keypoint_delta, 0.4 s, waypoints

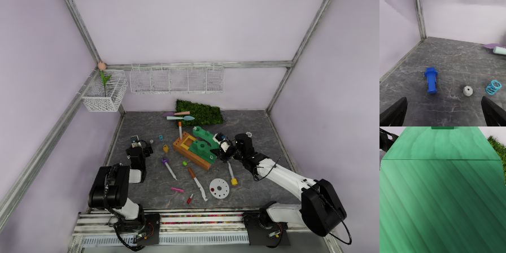R 128 721 431, -71 49 51, 58 0 81, 34. L -300 787 496, -27 31 91, 96 -2 29, 91. Camera 888, 0 78 63, 100 0 0

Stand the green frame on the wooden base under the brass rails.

R487501511522506527483506472 L500500500
